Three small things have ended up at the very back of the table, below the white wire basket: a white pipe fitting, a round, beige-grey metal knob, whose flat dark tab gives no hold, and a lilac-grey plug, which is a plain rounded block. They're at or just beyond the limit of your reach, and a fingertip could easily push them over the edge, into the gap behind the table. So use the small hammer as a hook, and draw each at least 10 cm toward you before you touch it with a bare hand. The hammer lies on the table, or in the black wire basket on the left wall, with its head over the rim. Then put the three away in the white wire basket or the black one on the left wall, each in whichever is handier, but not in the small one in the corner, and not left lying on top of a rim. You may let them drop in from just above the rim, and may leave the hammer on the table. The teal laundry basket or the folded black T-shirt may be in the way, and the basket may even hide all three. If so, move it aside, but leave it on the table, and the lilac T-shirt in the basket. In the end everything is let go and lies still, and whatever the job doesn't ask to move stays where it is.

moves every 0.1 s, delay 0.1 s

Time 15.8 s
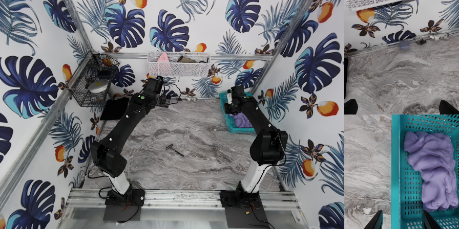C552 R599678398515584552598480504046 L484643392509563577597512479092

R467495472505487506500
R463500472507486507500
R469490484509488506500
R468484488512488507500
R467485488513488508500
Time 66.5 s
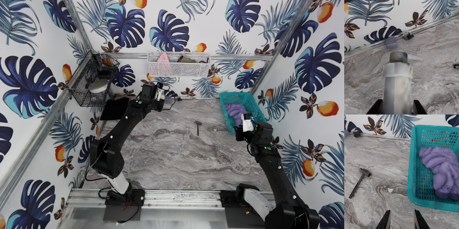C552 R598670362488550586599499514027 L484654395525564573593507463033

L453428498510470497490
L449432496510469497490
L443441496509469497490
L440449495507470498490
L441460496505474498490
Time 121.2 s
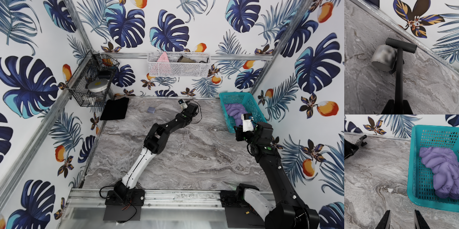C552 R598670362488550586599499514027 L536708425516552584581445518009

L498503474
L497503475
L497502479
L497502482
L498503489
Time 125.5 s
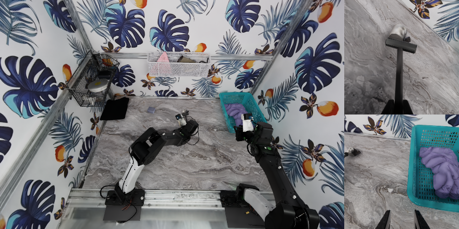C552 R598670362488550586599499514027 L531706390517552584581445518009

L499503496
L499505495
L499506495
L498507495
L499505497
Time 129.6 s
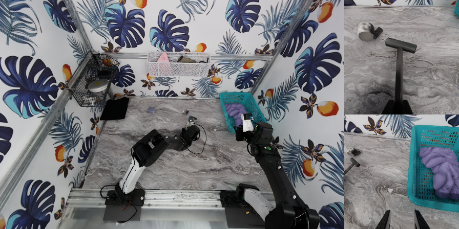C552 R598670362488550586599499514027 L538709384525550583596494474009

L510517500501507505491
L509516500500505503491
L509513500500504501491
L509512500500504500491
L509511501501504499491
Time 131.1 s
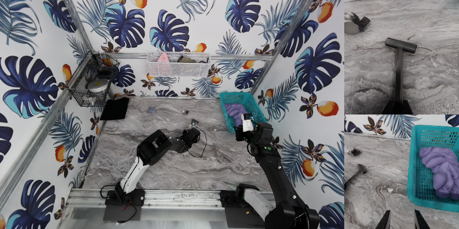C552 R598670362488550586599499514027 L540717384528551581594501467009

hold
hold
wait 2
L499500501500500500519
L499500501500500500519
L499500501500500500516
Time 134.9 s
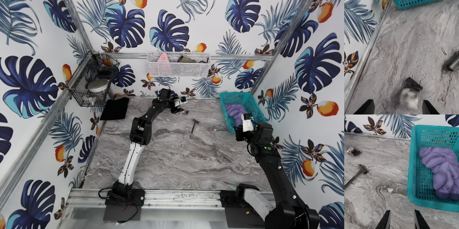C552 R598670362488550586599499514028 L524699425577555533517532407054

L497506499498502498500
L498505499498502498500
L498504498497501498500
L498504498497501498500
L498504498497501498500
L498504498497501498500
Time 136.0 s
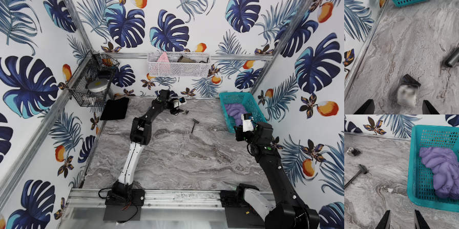C552 R598670362488550586599499514028 L523702425578554531516531406054

L501498499
L500498500
hold
L500498500
hold
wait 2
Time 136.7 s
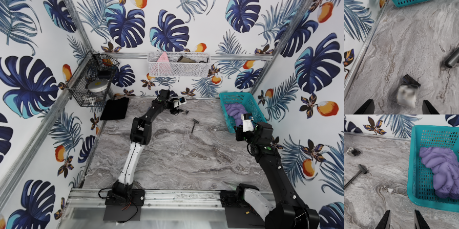C552 R598670362488550586599499514028 L523702425578554530516530406054

L506510502
L511518503
L514525504
L512527505
L513521504
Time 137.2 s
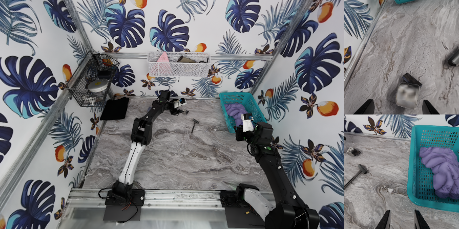C552 R598670362488550586599499514028 L524706426578555530516528406054

L513513504503500501500
L511507504504500500500
L509506505504499500500
L507508505504499501500
L507511504503499501500
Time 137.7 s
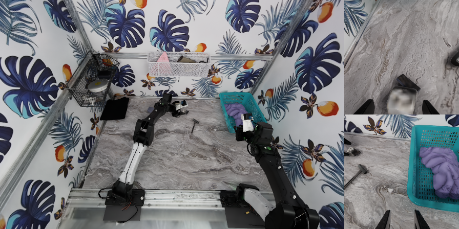C552 R598670362488550586599499514028 L527711426579554529516528405054

L507513504
L507511503
L507506503
L506502503
L506500503503499501500
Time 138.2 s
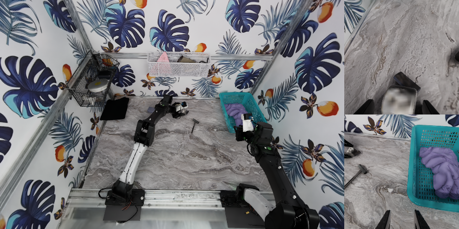C552 R598670362488550586599499514028 L527715427578555529516528405054

L505500503503500501500
L505502502
L504503501
L502504500
L501502500
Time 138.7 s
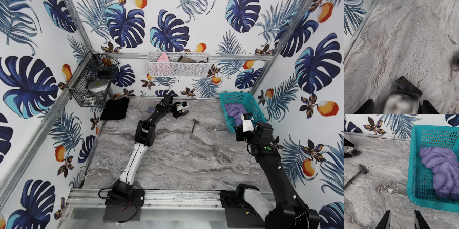C552 R598670362488550586599499514028 L528715427578555530516529406054

hold
hold
hold
hold
hold
L499501499500500500460
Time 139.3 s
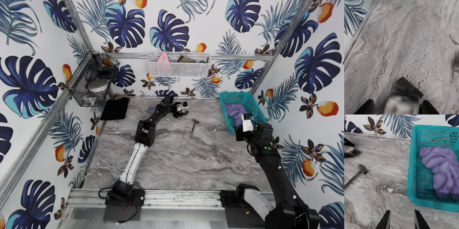C552 R598670362488550586599499514028 L529715427578555531516530406054

L499501499500500500460
L499501500500500500464
L498502498498500501466
L498502497498500501466
L498502497498499501466
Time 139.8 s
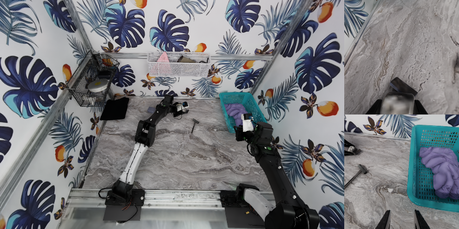C552 R598670362488550586599499514028 L529715428579553532516532407034

L498502497
L498502497
L498502498
L498503498
L498502498
L498502498
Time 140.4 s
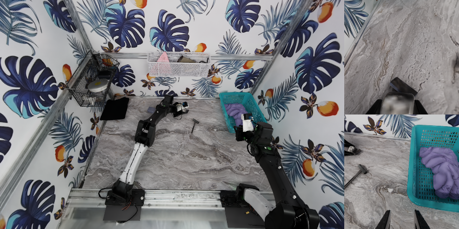C552 R598670362488550586599499514028 L529715428579553532516532407034

L498502498
L499502499
L499502500
L500502500
L500502500
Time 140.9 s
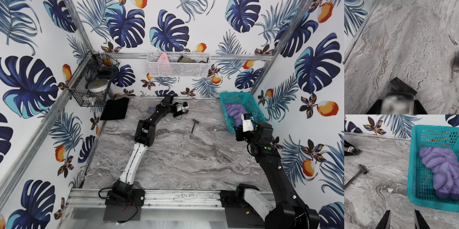C552 R598670362488550586599499514028 L529715427578554531516531406034

L496479494
L493457488
L487438484500497499490
L485419489504493496490
L493420500510495493490
L501426511514497491490
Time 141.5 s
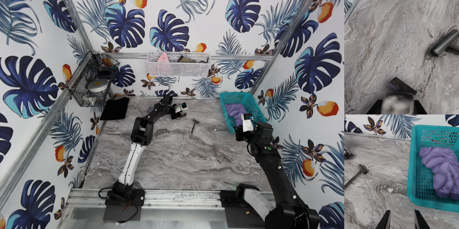C552 R598670362488550586599499514028 L523711417572564526519519404033

L495425513515491490490
L485425508513484489490
L488428509514486490490
L496423521519491489490
L504428528521496488490
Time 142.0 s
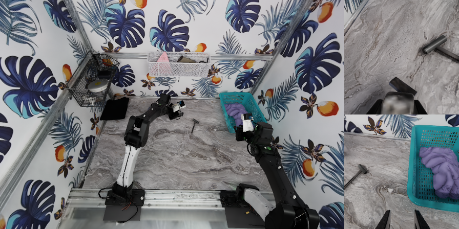C552 R598670362488550586599499514028 L518702413568565534531516406033

L495427520518490489490
L484418512516483488490
L486418512517485489490
L494418519520490489490
L502428525521496489490
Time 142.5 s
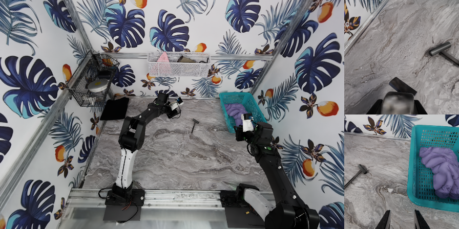C552 R598670362488550586599499514028 L513694412563564544544516412033

L493430517518490489490
L483420510516483489490
L485420510517485489490
L493419516520491489490
L489416515519488489490
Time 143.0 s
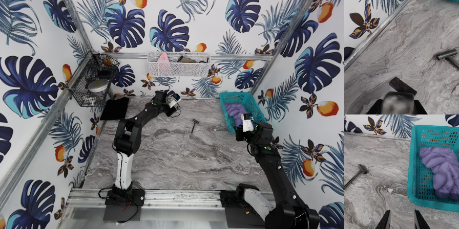C552 R598670362488550586599499514028 L509685411557562554557517419033

L481416510517482489490
L483423509516484490490
L490428510517490490490
L487424509516487490490
L480421504514482490490
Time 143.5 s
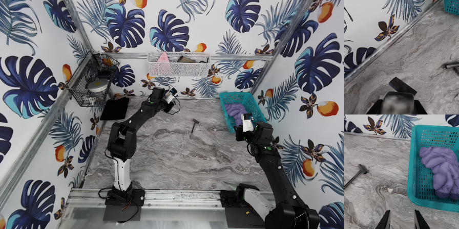C552 R598670362488550586599499514028 L503674410549559565569519430033

L483426504514484490490
L480415501516482489490
L488427504516487490490
L482424502514483490490
L477418500514480490490
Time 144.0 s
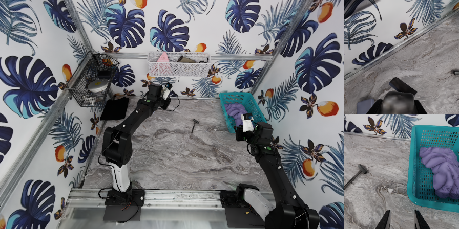C552 R598670362488550586599499514028 L495663408536558573582517446033

L482421502515484490490
L491423505518490490490
L488417502518487490490
L492427504517490491490
L484418501517484490490
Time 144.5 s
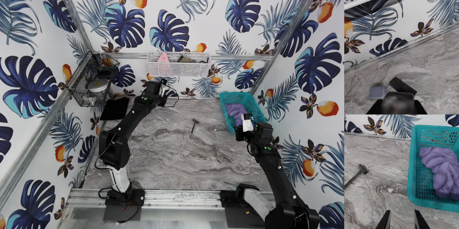C552 R598670362488550586599499514028 L487655406522559578591516462033

L489424501517488490490
L481417498517484490490
L487425499518488490490
L478422497518484490490
L469421495517480489490
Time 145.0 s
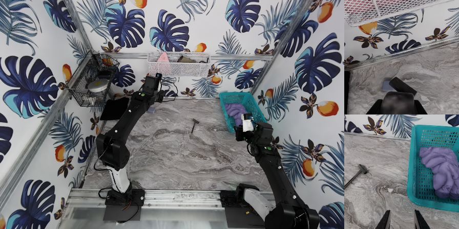C552 R598670362488550586599499514028 L481646405509558581596515478033

L475426497517483490490
L471428497517485491490
L465436496516487492490
L457437495515487492490
L464438497516490493490
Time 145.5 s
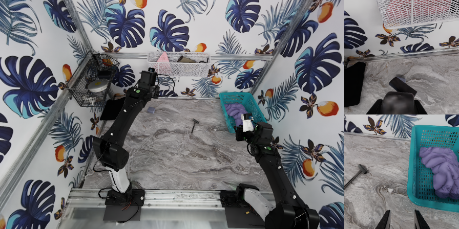C552 R598670362488550586599499514028 L471637402496558581599513495033

L465436496518491493490
L465438495518491493490
L459439495518490493490
L466441497518492493490
L467442497518493494490
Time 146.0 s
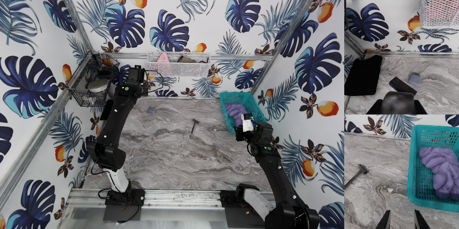C552 R598670362488550586599499514028 L455633400486559580599512509033

L466442497519493494490
L460442496519492494490
L468443498519494495490
L470442497519494495490
L469442497519494495490
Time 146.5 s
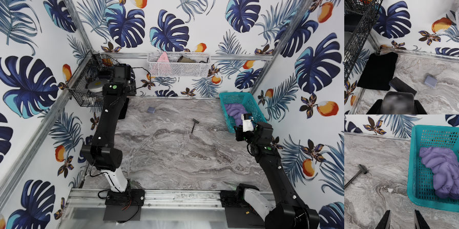C552 R598670362488550586599499514028 L440630398477559577597511521033

L463443497519493495490
L469447499518494496490
L469452500517494497490
L469457501517495498490
L463460502516494498490
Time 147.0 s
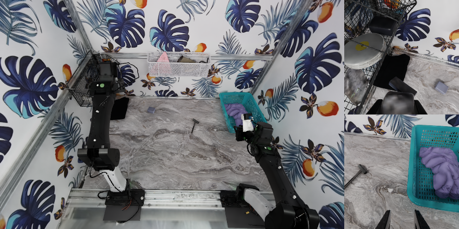C552 R598670362488550586599499514028 L426624394470558576595507531033

L468462504516494499490
L470467506513495498490
L471473509511497498490
L470479510509497497490
L476480509509498498490
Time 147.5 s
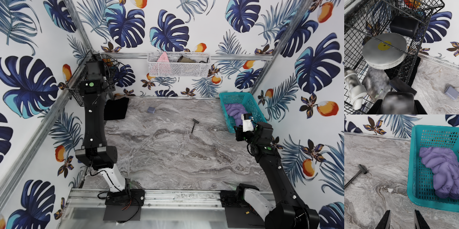C552 R598670362488550586599499514028 L412624392465560572591505540033

L482481510510499499490
L487479511511500500490
L486477512512500501490
L484479512511499501490
L486479514511500501490
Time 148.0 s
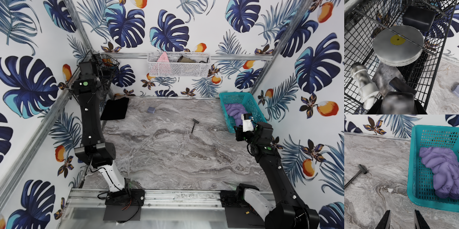C552 R598670362488550586599499514028 L405628391464565567590504544033

L488478514511500501490
L489476514512500502490
L488478513511500502490
L486480512510499502490
L486480512510499502490
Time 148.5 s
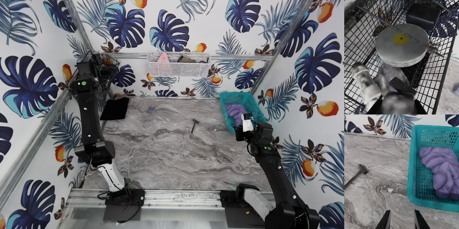C552 R598670362488550586599499514028 L403629391465566566589502545033

L487481512510499502490
L489481511509499502490
L489481511509499503490
L490481511509499503490
L490481510510499503490
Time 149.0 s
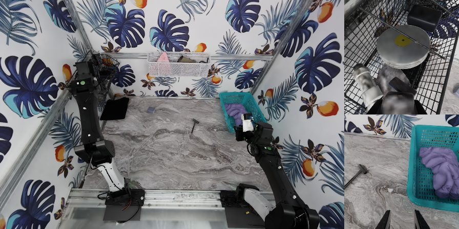C552 R598670362488550586599499514028 L402629391465566566589502545033

L491482510509500503490
L494483510509500503490
L498484510508501502490
L502486509507502502490
L502488506505502502490
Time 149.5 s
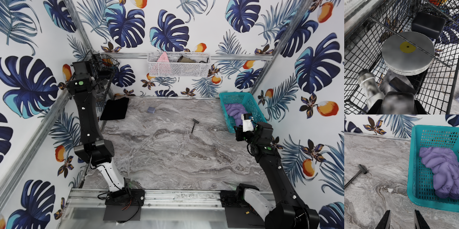C552 R598670362488550586599499514028 L399627393463563568588501547033

L503490504504501501490
L503493502
L503496501
L501498500
hold
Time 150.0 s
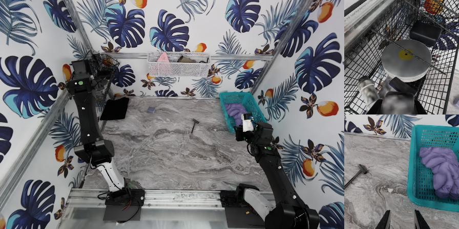C552 R598670362488550586599499514028 L399625394463559571589500547033

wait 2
L501501499
L501502499
L500502499
L500502499
L500502499
L501502499
L501501499
L500501499
L500501499499500500523
L500501499499500500523
L500501499499500500521
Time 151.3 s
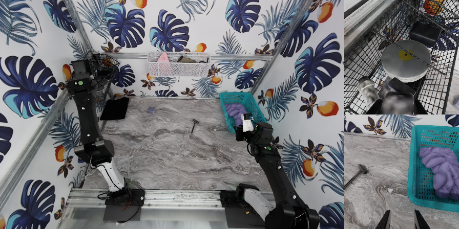C552 R598670362488550586599499514028 L399624394463559571589500546044

L500503499
L500504499
L500504499
L512485498504504503500
L524467496510508505500
L538467498511511506500
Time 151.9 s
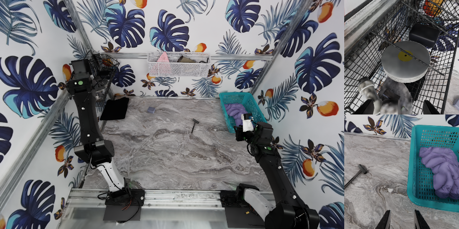C552 R598670362488550586599499514028 L400623394463558572589500546055

L547469498510512505500
L546477501509511504500
L543491505505509503500
L540504506502508502500
L539508506501507502500
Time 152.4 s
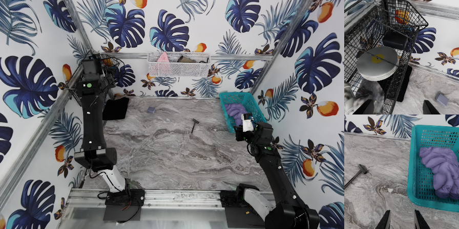C552 R598670362488550586599499514028 L418617395473551581595500532055

L538509505502507501500
L537506505504506501500
L536505505505506501500
L533508508504506501500
L530513510503506500500
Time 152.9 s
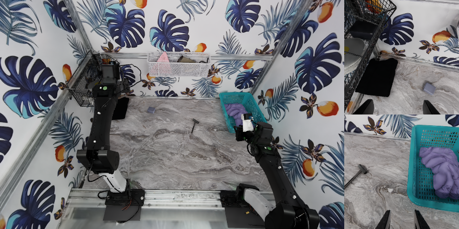C552 R598670362488550586599499514028 L435626398482555582598502520055

L527516511503506500500
L523522513502507500507
L521525515501508500507
L520525516501509500500
L519529519500510500505
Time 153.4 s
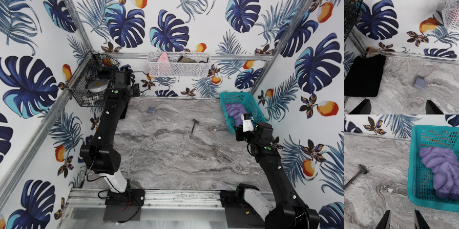C552 R598670362488550586599499514028 L445637402490557581599502511062

L518537521498512500505
L517543523497512500500
L516546523496512501505
L515545522497512501505
L514543521497512501500
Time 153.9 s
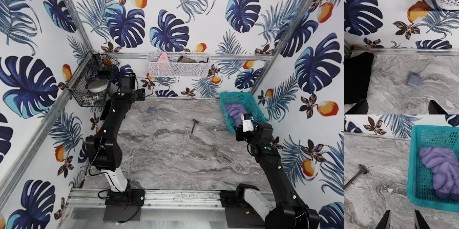C552 R598670362488550586599499514028 L450652408499561579600502500069

L514543521497512500500
L514543521497512500500
L514544520497512500500
L514546519497512501509
L515546519497512501509
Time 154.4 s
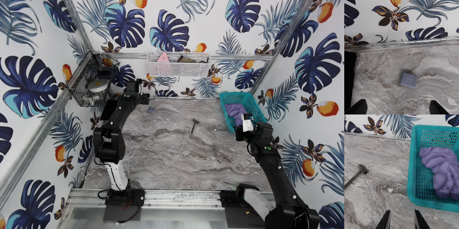C552 R598670362488550586599499514028 L455668415509566575599502487073

L514546519497512501500
L513547517496512500505
L513545517497512500500
L512539516498512500500
L509524514500509500500
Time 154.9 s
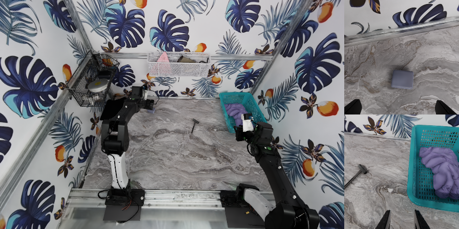C552 R598670362488550586599499514028 L459687421517572567597500475084

L506516512502507500500
L504513509504504500500
L503514508504503499500
L502519506502502499500
L502524502
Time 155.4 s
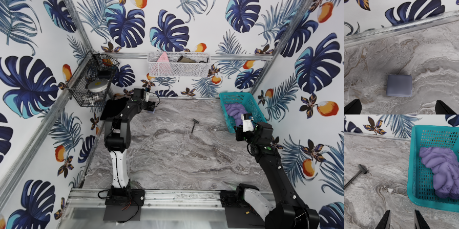C552 R598670362488550586599499514028 L461693424520571567595501470084

L502525501
L502523499
L502521500
L502521500
L502521500
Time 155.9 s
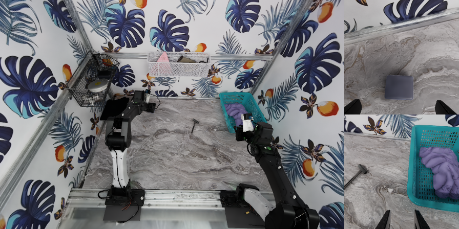C552 R598670362488550586599499514028 L461697425521571568595501470084

L501519499
L501516498
L501513497
L502513497
L502513497
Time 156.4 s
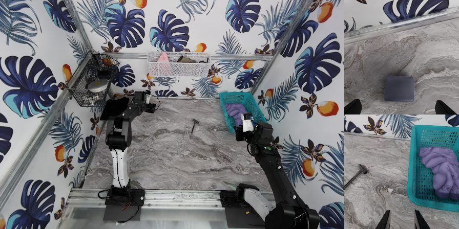C552 R598670362488550586599499514028 L461699425521570568595501470084

L501511498
L501507499
L500503499
hold
hold
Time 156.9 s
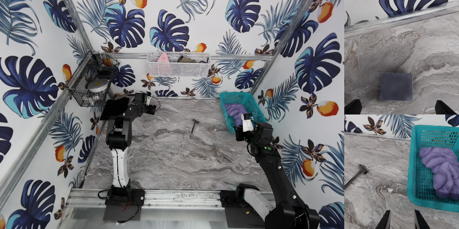C552 R598670362488550586599499514028 L462703424522571566595500469084

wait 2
L500511507
L501520512
L501524514
L501519515
L502507515503499500500
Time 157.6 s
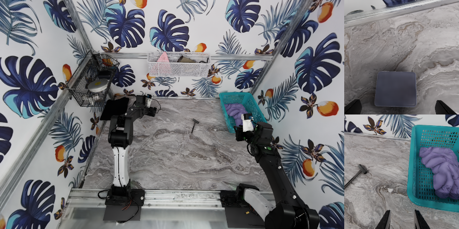C552 R598670362488550586599499514028 L462712425522574564595499468084

L502498517505499500500
L502496516505499500500
L502498513504499500500
L502500511503499500500
L501501509503499500500
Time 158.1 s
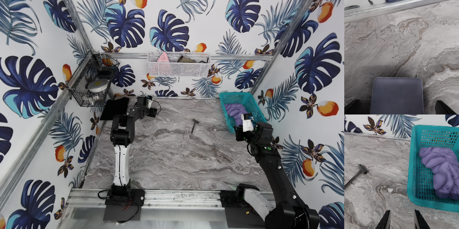C552 R598670362488550586599499514028 L462716428522573565595499468084

L501501510503499500500
L501500510503499500500
L501498508
L501496508
L501496506
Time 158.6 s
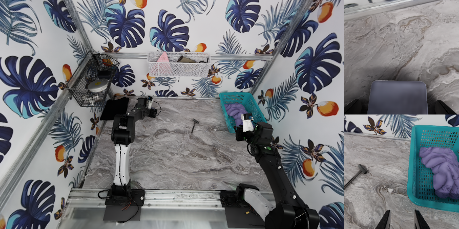C552 R598670362488550586599499514028 L462718429522572566595500468084

L501496506
L501496505
L501496505
L500496505
L500496504
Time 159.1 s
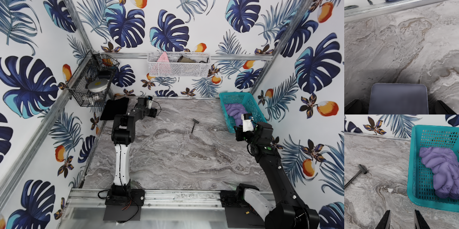C552 R598670362488550586599499514028 L462718430522572566595500468084

L499498502
hold
L499501499
hold
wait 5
L500501499500500500460
